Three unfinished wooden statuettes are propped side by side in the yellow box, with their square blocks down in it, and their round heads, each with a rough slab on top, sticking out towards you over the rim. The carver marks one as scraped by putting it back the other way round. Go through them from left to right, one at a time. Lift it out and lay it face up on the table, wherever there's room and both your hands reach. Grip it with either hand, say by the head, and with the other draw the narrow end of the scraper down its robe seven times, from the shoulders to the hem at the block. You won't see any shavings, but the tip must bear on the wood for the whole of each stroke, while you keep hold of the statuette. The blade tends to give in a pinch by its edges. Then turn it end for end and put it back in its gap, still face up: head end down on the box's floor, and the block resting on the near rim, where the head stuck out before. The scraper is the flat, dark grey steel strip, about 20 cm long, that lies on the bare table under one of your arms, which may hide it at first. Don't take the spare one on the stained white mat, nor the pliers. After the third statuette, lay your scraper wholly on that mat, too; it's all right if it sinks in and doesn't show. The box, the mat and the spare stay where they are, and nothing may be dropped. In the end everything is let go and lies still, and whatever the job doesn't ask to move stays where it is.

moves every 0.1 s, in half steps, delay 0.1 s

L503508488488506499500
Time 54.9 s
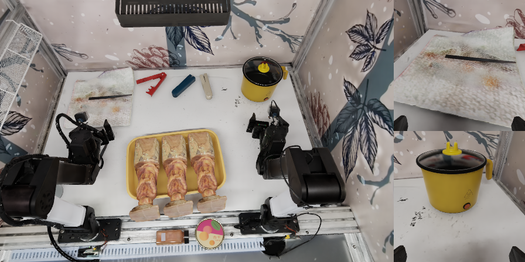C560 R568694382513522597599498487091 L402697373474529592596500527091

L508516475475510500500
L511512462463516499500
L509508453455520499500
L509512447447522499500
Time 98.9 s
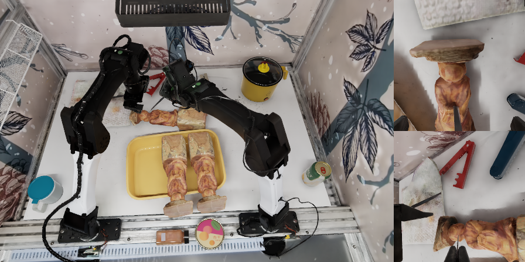C560 R474674394458568561581558491001 L446690394501599511510489599090

R500504498 L503562503498498500488
R500506498502496500500 L503568505500498498493
R501508496 L505556520509496496492
R503512495 L509548529515498496492
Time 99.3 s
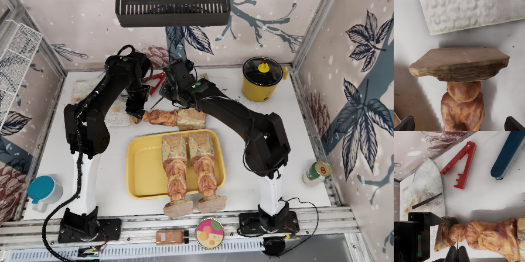C560 R474674395458567561581559492001 L446701392499600505510495599077

R506516491 L511542531516498494495
R506512491 L509526529515498496500
R506508493 L507520522512498495500
R504502493 L505520512507500498500
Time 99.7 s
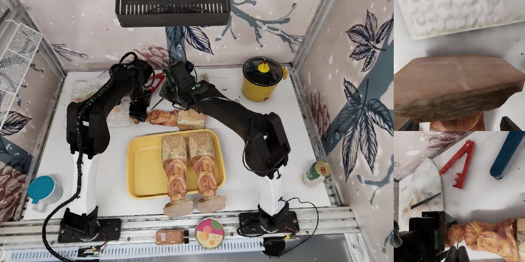C560 R474675394458567561581558492001 L446709394500600508508492599071

R504502493 L501524502
R506504493 L502522500500500498500
R506504493 L500520500
R506500493 L500520500
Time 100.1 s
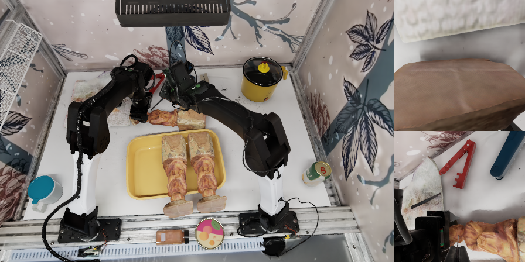C560 R474676394458567561581558492001 L446712394500600508508492599071

R503492495 L501524496498500500500
R502488499 L501524496
R504488499 L502518500
R504494501 L502518499
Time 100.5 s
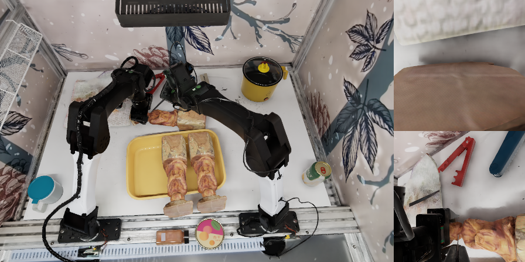C560 R474676393457567560581558493001 L446714394500600508508492599071

L500516498
L500514498
R500504500 L500514498
R500504500 L501514496
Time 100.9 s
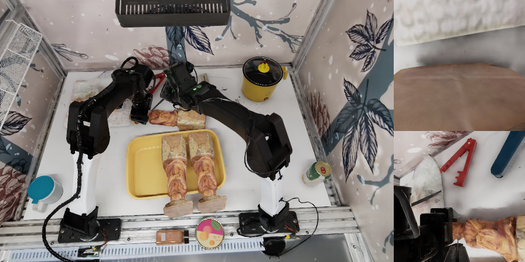C560 R474675393457567560581558494001 L446715394500600509508491599071

L501512496
L502506499
L502502500
hold
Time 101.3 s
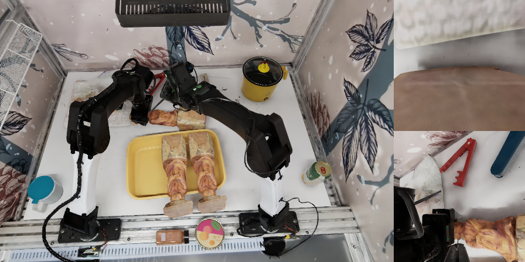C560 R474675393457567560581558494001 L446716393500600508508492599071

hold
hold
L502500500498500500460
L502500500498500500460
L500500498498500500460
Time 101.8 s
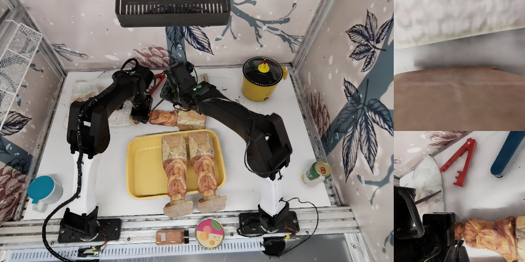C560 R474675393457567560581558494001 L446717394500600508508492599053

L500500498498500500460
L500498498500500500460
R491516502
R483532504502500500500
R493544504
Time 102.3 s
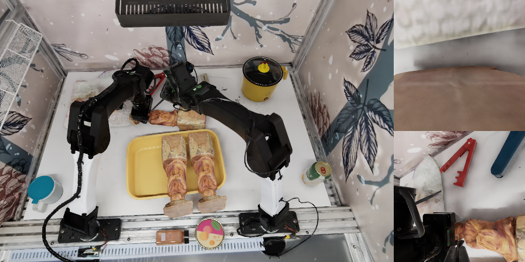C560 R474676393456566561581559494001 L446717394500600508508492599053

R503554503500498500500
R516542500
R524520502
R540508497
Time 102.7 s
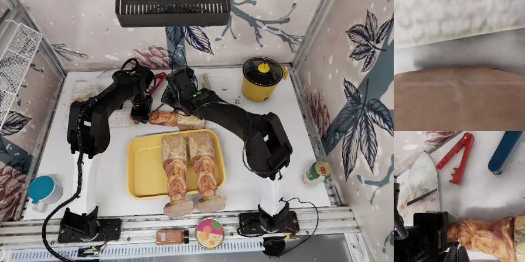C560 R474682393455566561580560495001 L446717394500600508508492599053

R557504493497498495500
R569500494498498493500
R572500493498498493500
R570502490498498493500
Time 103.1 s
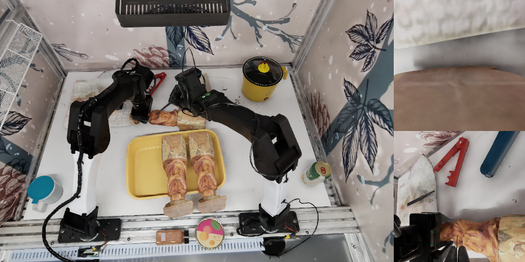C560 R481681393454565561579561495001 L446717394500600508508492599053

R569504488498496493500
R566508489498496493500
R566512489496498493500
R563510484494498492500
